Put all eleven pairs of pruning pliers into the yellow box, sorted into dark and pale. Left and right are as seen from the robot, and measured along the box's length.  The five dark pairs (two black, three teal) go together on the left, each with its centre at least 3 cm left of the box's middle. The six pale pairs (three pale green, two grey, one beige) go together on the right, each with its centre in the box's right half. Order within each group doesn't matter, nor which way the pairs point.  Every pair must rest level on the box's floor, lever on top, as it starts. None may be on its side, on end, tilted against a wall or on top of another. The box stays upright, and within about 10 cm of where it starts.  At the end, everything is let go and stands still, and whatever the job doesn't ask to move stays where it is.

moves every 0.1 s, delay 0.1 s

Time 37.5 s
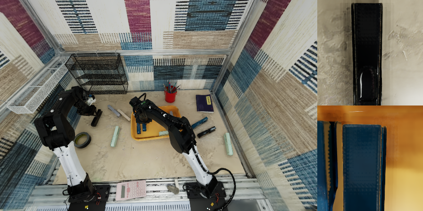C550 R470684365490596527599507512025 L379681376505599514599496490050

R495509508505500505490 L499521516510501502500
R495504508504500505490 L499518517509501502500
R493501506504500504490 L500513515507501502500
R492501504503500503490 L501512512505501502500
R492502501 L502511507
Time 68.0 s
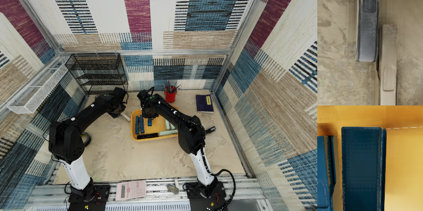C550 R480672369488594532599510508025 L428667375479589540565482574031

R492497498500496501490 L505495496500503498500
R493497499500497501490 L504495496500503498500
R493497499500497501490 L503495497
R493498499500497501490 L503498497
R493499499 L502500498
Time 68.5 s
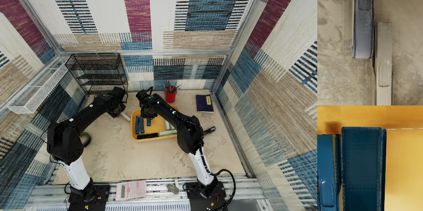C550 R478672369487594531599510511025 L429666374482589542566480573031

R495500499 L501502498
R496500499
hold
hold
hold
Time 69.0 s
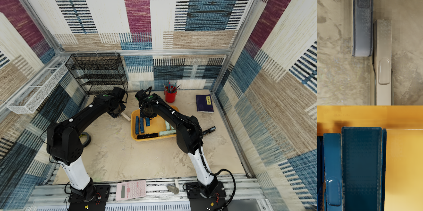C550 R477672369486594531599511513025 L429666374482589541566480572031

hold
hold
R498510500 L497508504502499498524
R496521499 L495516508504499496524
R495533499 L494524514508499493513
R494541498 L493526521512498490500
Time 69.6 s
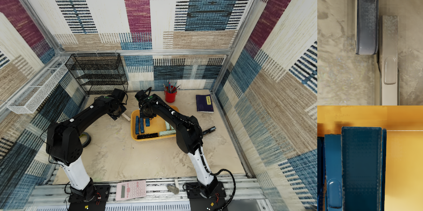C550 R476674368485594531599511513025 L428670373483590541566480572054

R495539501 L497524527515498489500
R496534504 L502521531517498488500
R497526505503501502490 L509521533516499491500
R497520505503501502490 L511524533512499494500
R496514504503502502490 L511526530508499496500
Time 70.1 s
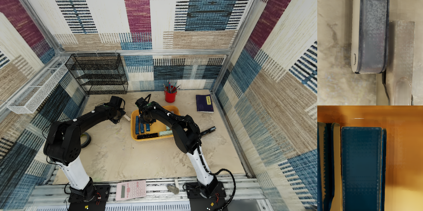C550 R475687367486595529599510514025 L426682377491586549562466571055

R496511503 L510531524505499497500
R496509501 L508526518503499497500
R497509500 L507519515503499498500
R499509500 L505514512503499498500
R501507501 L504511509502498498500
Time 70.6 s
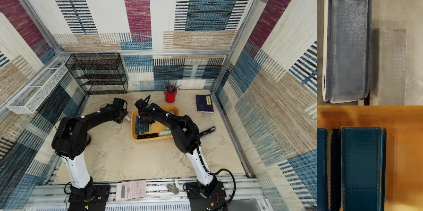C550 R473689368485594531598511515025 L428690383492584553562462569055

R502506501 L503509507
R502505501 L503510505
R502504501 L503510505
R502505501 L503510505
R502503500 L502509504
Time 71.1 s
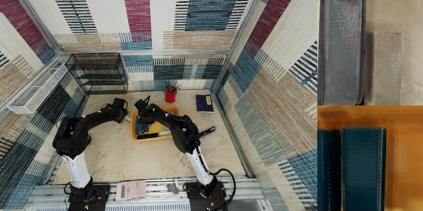C550 R473690368485594531598512514025 L429691384492584554561461569055

R502502500 L502504503
L502499503
L502498503
L501498502
hold
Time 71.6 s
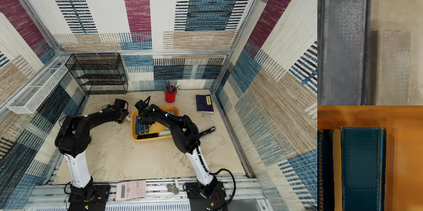C550 R474691368486594532599511512025 L429693385492584554560461570055

L500498501
hold
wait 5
R500499500500499500514 L500501499500500500460
R499499500500499500507 L500501499500500500460
R500499500500499500505 L500500500500500500464
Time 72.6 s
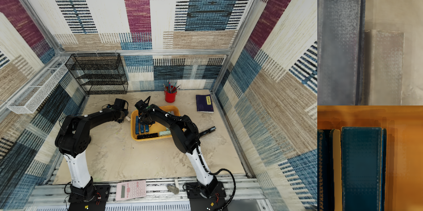C550 R474691368486594532599511512030 L429692385492583555559460570033

L499501498499500500470
L500501498499500500470
L500501499499500500470
hold
R499495501 L498496499
R498491503 L496491500
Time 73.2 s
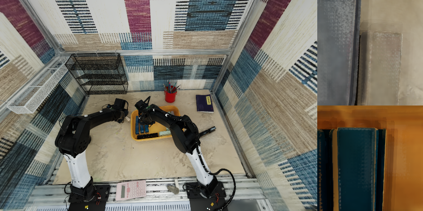C550 R474691368486594532599511513031 L429692385493584554559460570030

R497480503 L495482500
R497470503 L496473501
R503461500499503500500 L495460502
R509456495498505498500 L493449502
R530455489497511497500 L490436501503501500490
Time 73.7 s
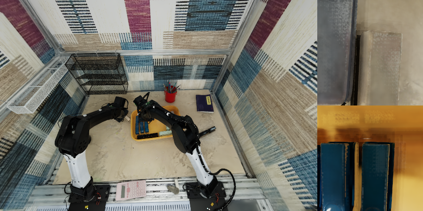C550 R472681370484593533598512513031 L430689385493586551560463571030

R548453486498517497500 L488428499503502501490
R570461483498524497500 L505433494502506502490
R584467485500528497500 L524443488500510504490
R591478487500533496500 L544464482498515505490
R589486488500534496500 L559480478496518507490
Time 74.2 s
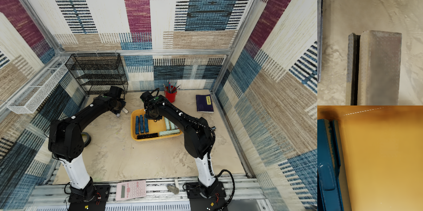C550 R491669364494594533599509493031 L433667386495584554563460567030

R585491487500535496500 L562490478497519508490
R585492486500536496500 L559495483498519509490
R585490485500537496500 L556500487498519510490
R587489484500537496500 L556502488498519511490
R587489482500536496500 L557503488499519511490
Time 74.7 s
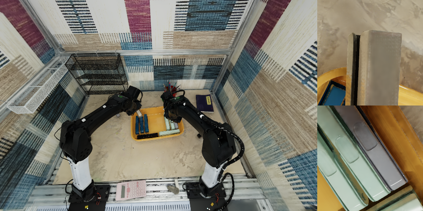C550 R524667360512595529588504452031 L461663378505586552581466548030

R586491480499535495500 L557502487500520511490
R585494479498533496500 L556507488501519510490
R584497478498531496500 L554511489501518510490
R579501478497527496500 L547515491501515509490
R572503479497523496500 L541517492501512509490
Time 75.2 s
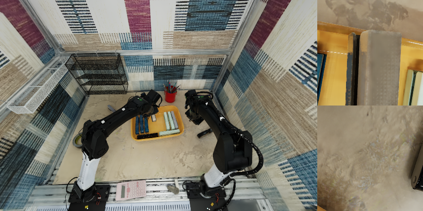C550 R557665355526595519559500419031 L488666373512587549593473525030

R556502483498517497500 L529514495502509507490
R543502485499511497500 L520510497502506506490
R524498491500506498500 L507504500502503505490
R512496494501502498500 L500498504503501504490
R505494497 L496497504503500503490
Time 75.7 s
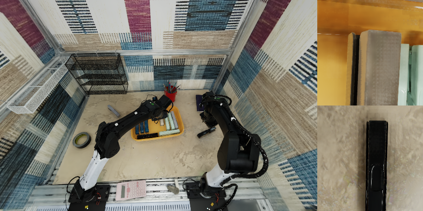C550 R576668350530595510542496409031 L500672369513588547596478515030

R504494497 L496497504503500503490
R504494496 L497497504503500502490
R505494496 L497497504503500502490
R504495496 L498497503
R503498496 L498498503
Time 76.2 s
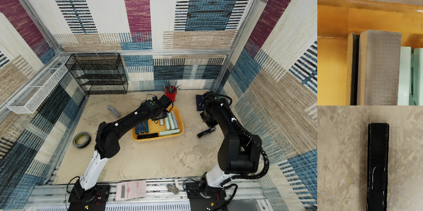C550 R576667350531594512542498409031 L500672370511587548597480515030

R502500497 L499498502
R501501497
hold
hold
hold
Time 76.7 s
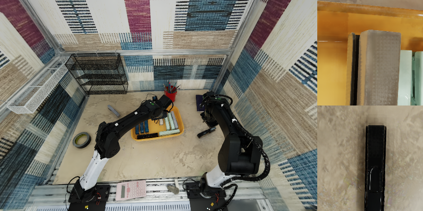C550 R577666349532594512542497409031 L499671371510587549597480514030

hold
hold
L500498499
L500497500
L500497500
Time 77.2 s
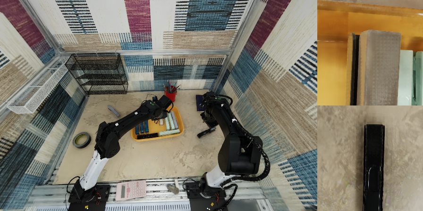C550 R577666349532594511542497409031 L499672371510587549597481514030

L500496500
L500496500
R502514500500500500530 L503507501498501499490
R503527499500500500530 L505517502495501499490
R505540500501500500516 L507529502494502499490
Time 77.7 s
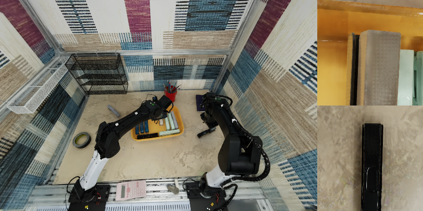C550 R577669348532594510542495409053 L499672371510587549597481514030

R506543505 L509540501493502499490
R506540511505500500500 L506549500493502500490
R506538515505500500500 L503552500494501501490
R505533518505499500500 L502547500495501501490
R504531516504499500500 L502539502496501500490
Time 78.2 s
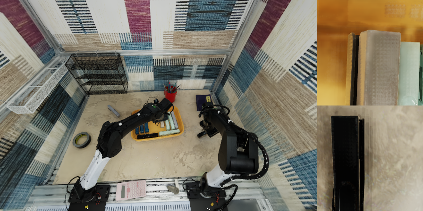C550 R579684345532594508540494409061 L501681370512588545597480513030

R503523514504499500500 L505530503497500499490
R502518513503499500500 L507526503
R501512511 L508524503497500500490
R500509509 L509523502497500501490
R500507506 L508518501
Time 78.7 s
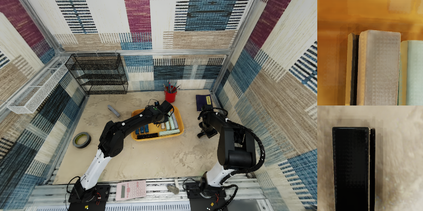C550 R581691347533594511541496409061 L503686371512588545597480513030

R500507504 L504514500497500500490
R500507503 L501514499497500501490
R499507503 L501514498497500501490
R499507502 L502514498496500501490
R499504502 L501514498496500501490
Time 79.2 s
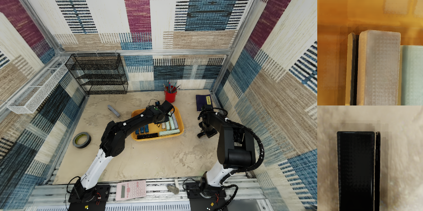C550 R581692348533594511541496409061 L504687372513588545597479513030

R499502501 L501514498497500501490
L499512496497500501490
L498512496497500501490
L498512496497500501490
L498511496497500501490
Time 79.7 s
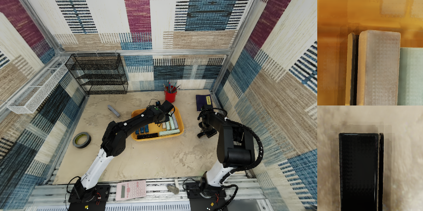C550 R581692348533594511541496409061 L505687372513588545597479513030

L499511495497500501490
L498511496497500501490
L498510496497500502490
L498508496
L498506496
L497506497
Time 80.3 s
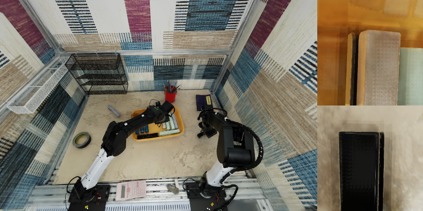C550 R581693348532594511541497409061 L505688373513588545597479514030

R500500500500500500460 L497506497498500502514
R500500500500500500460 L497506496498500502506
R500500500500500500460 L497506496498501502505
R500500500500500500475 L497505497
R500500500500500500476 L496505496498500502500
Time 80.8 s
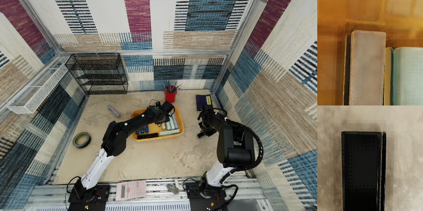C550 R581693348532594511541497409025 L505688373514588545597478514036

R500500500500500500476 L496505496498500502500
L496505497
R500488500 L498502499
R500477500 L499499499
R498456501501498500490 L500492500
R495436504502495500490 L500486500
R478428510505489500490 L496474497
R461431510504483501490 L493462493
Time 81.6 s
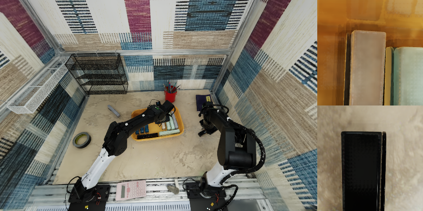C550 R580683349532594511543496410025 L505688372512589543597480514036

R440454508502476502490 L481447488501497501500
R431472507500474502490 L470433484502493501500
R428484508500472502490 L452420496507488500500
R428487513502471502490 L439411508512484498500
R428489518504470503490 L425419523515480499500
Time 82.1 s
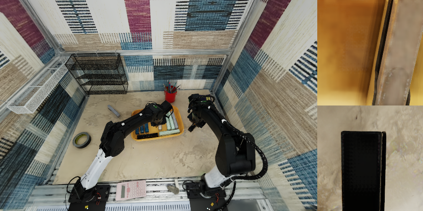C550 R555670354524594523570499429025 L495684364502594533598491519036

R427492520504469504490 L415434534515476501500
R425492523504469504490 L413448538514475503500
R423490525505468505490 L415456536513476505500
R421490526505468506490 L417456533513477505500
R421490524505468506490 L417451532514478505500
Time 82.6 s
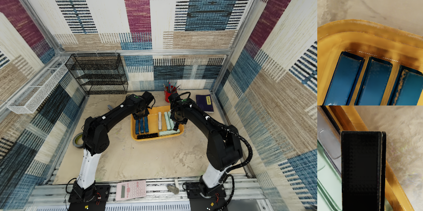C550 R526670359509595529593502463025 L462676373485593533589499545036

R421492524505469506490 L416450532515478506500
R420494522504470506490 L414451533514479506500
R426496520504474506490 L419455533514482506500
R431498518503478505490 L425459534514484506500
R447498513502484504490 L441466530513489506500
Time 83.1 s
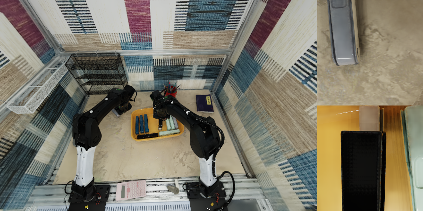C550 R497672367493595531600508499025 L430673382470591527574505567036

R458497510502488503490 L456473526511493506500
R476495504501492503490 L475475520510497505500
R487493502501496502490 L487472517511499504500
R493492502501497502490 L493468515512500503500
R494491503502498502490 L494466515512500503500
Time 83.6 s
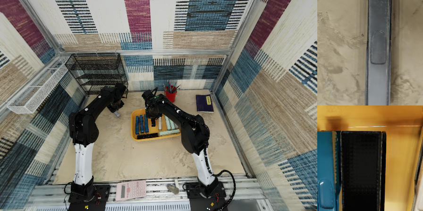C550 R486674369487595530599510511025 L417674386465591524568507573036

R493492503502499502490 L494466515512500503500
R493492503502499502490 L494466515513500503500
R494493503 L494469513512500502500
R495496501 L496473510510500501500
R497500499 L497477506508499500500
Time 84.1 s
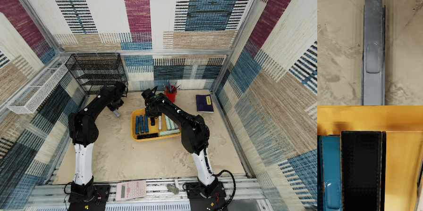C550 R485672370486594531599511512025 L416671388463588529569505573036

L498484504505499500500
L499493502
hold
L500503499
L500503499
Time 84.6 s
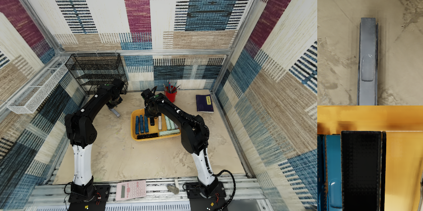C550 R484672370485594531599511513025 L416665390462586534568501573036

L500503499
L501503499
L501503499
L501503499
L501503499
L501503499
L501503499
L501503499
L501503499
L501503499
L501502499
R501514501501500494490 L501503499
R502527501502500488490 L501502499
R504538501503500483490 L501502499
R507541500503500480490 L501502499
R510534502504501481490 L500502500
R511526505505501482490
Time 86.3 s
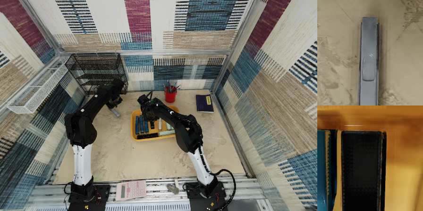C550 R483684369499595531599497514025 L416665390463586534568501573036

R511515506505501488490
R510509505504501492490
R510501505504501496490
R512499504503501497490
R515498504502501497490
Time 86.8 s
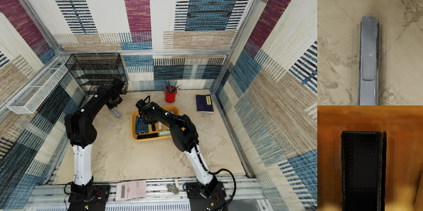C550 R485691370509594534598486514025 L416665390463586534568501573036

R519495504
R523495501
R527494501
R528494501
R526494501
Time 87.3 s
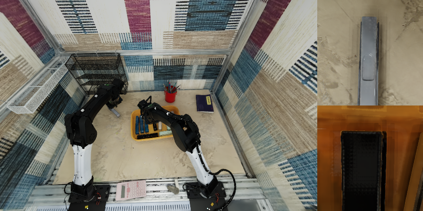C550 R489691371509593536598485515025 L416665390463586534568501573036

R520494499
R515494498
R512494497
R511494497
R512494497
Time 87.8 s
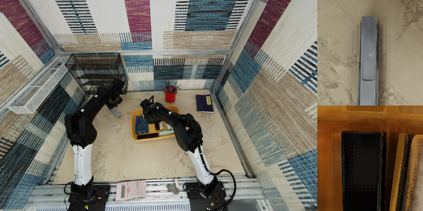C550 R492691372509593535598485514025 L416665390463587534568501573036

R512494497
R510494498
R508494498
R504495499
R502495499
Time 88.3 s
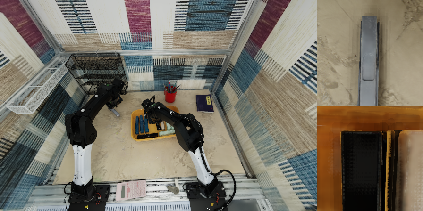C550 R494691371511593534598484514025 L416666390463587533568501573036

R500495500
R499496501
R498496502
R497497503
R498497503
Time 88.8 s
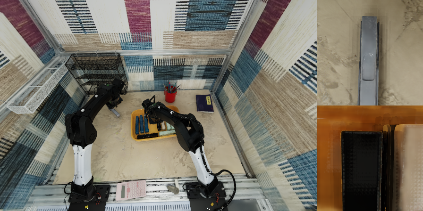C550 R495691371512593533597482514025 L416666390463587533568501573036

R498498503
R498498503
R497498503
R498498503
R498498503
R498498502
R498498502
R498499501
hold
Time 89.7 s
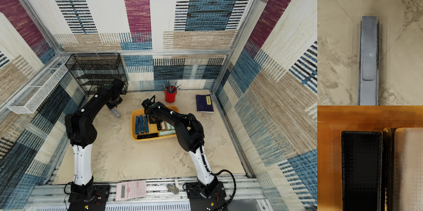C550 R495690371512593534597483514025 L416666390463587533568501573036

hold
R494500500500500505490 L495512504499501499525
R488500499499500509490 L489525509497501497525
R480501497498500514490 L484540513496501495513
R474504493496500518490 L482551516494502494500
R473507491494500519490 L486551515495504494500
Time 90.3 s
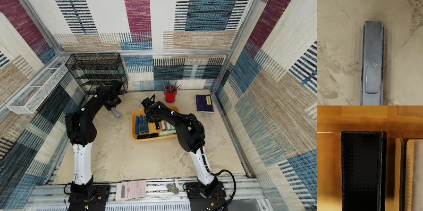C550 R491689372504593536599490514025 L411672392465589530567501574060

R473508490494500519490 L492544515497505495500
R476507491495500515490 L499534512500505496500
R479506492496500512490 L502527511502504498500
R483505494497500508490 L503521509502503499500
R486506494497500505490 L502517508502503499500
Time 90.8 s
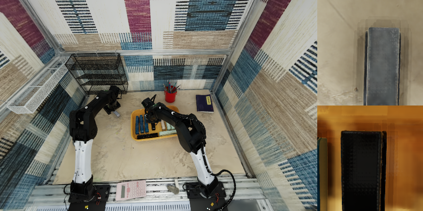C550 R484689371489594533599507513025 L407688394469592526568502573060

R488507493497500503490 L501511506
R488507493497499503490 L501507504
R489508494497499503490 L501504503
R490507495497499502490 L501503502
R491508495497499502490 L501504501
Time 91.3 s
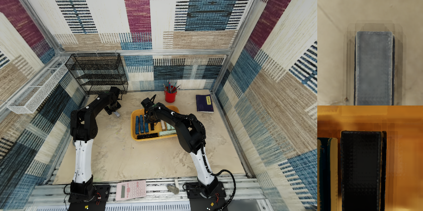C550 R483689371487593533599509513025 L407691396470591527569501573060

R491507496497499502490 L501504501
R491508495497499502490 L501503501
R492508496
R495510496
R498510498
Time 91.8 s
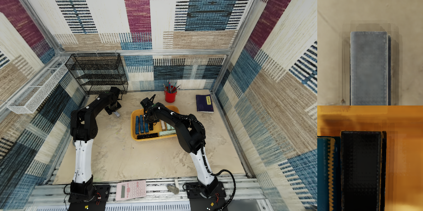C550 R481688370485593533598512513025 L407691396470591528570500572060

R501509499
R501506500
R501502500
hold
hold
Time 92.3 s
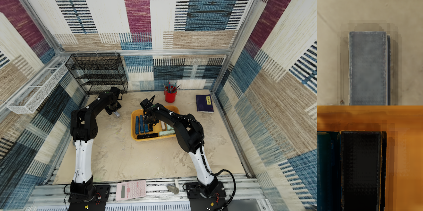C550 R480691369485594531598511513025 L407692396471591528570501572060

R501500501501500500514 L500500499500500500460
R501500501501500500507 L500500499500499500460
R501500500500500500506 L500500500500499500460
R502500499 L500499500500499500475
R503501498 L500499500500500500476
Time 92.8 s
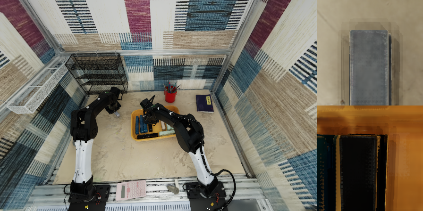C550 R480691370484594532598512513032 L407692396471591528570501572025

R503501498 L500499500500500500476
R503501498
R501496500 L500489498
R500491501 L500479495
R500479501 L501461491
R499468503 L502443487501502500490
R503456500501501499500 L515428484504505499490
R509449496 L529418482507509499490
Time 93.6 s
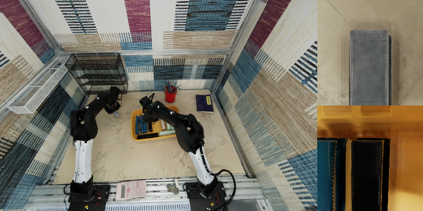C550 R479685371484594532598512513032 L407689393470592524570504572025

R528447487501502497500 L548426481508512498490
R545442480503503497500 L566442480508516498490
R562448473505504497500 L574464480506518498490
R574460472506504496500 L573481478504517498490
R578475472507504495500 L569487481505516498490
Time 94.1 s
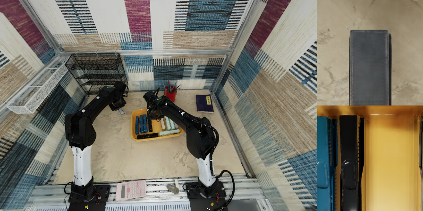C550 R491669364487593533599511510032 L427670386477591534581499559025

R575482474508503495500 L568484484507516496490
R572483476509502495500 L570478487509516495490
R571480477510502496500 L571474488510516494490
R572480477511501496500 L573474488511516493490
R572483476510501495500 L573475488510516493490
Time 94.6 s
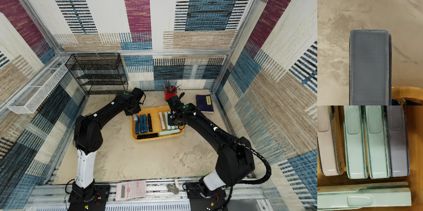C550 R523663350494592538600505503032 L454673378485591538592499539025

R571489475509500495500 L573478489510515492490
R569494474508499495500 L574481491509514492490
R557500476506497496500 L569489493507512493490
R545502481505495497500 L563498493505510495490
R528502488504493498500 L548501494504507496490
